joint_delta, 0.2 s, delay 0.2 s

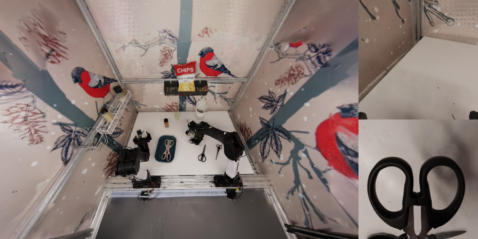R joints 38 110 85 -65 1 -16, 286 -93 73, -2 -1 -100, 78 -63 -1, 16. L joints 7 88 13 63 -19 -4, 354 396 117, 88 43 -20, 43 -90 -3, 86. Camera -120 59 894, 64 0 -77, -1 -100 -1

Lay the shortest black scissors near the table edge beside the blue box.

R591491482507508206484
